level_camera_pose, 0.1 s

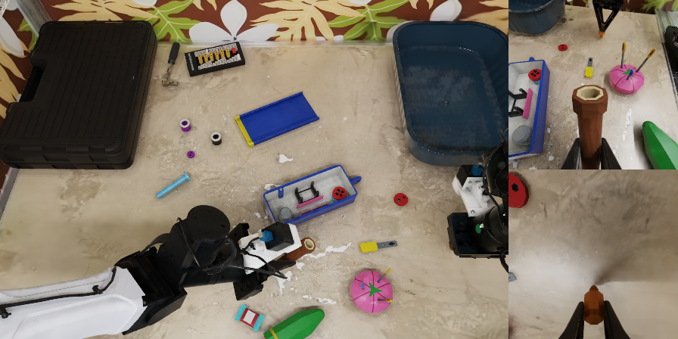R 332 661 201, -2 100 9, 100 2 -1, 18. L 29 622 172, 84 50 20, 23 0 -97, 18. Camera 703, -3 88 48, 100 4 0
R583665300498600509600502499018 L507656293584550520523500403018

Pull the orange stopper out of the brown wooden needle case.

R583666299499600508600501499031 L507656293584550520523500403005
